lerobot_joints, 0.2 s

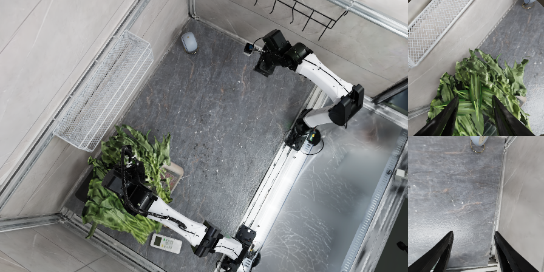R joints -18 78 72 -55 -1 -28, 318 -406 210, 46 -12 -88, 12 -97 20, 70. L joints -1 124 134 -63 20 46, 538 231 273, 56 -36 -74, -73 -63 -25, 57. Camera 235 199 1312, 11 -19 -98, -86 -50 0
{"right_j1.pos": -17.9, "right_j2.pos": 78.1, "right_j3.pos": 71.9, "right_j4.pos": -54.9, "right_j5.pos": -1.1, "right_j6.pos": -27.6, "right_grip.pos": 73, "left_j1.pos": -1.3, "left_j2.pos": 123.7, "left_j3.pos": 134.5, "left_j4.pos": -62.6, "left_j5.pos": 20.5, "left_j6.pos": 46.0, "left_grip.pos": 60}

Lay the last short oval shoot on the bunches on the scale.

{"right_j1.pos": -17.9, "right_j2.pos": 78.1, "right_j3.pos": 71.9, "right_j4.pos": -54.9, "right_j5.pos": -1.1, "right_j6.pos": -27.6, "right_grip.pos": 73, "left_j1.pos": -1.9, "left_j2.pos": 106.5, "left_j3.pos": 115.3, "left_j4.pos": -65.1, "left_j5.pos": 13.9, "left_j6.pos": 29.6, "left_grip.pos": 68}
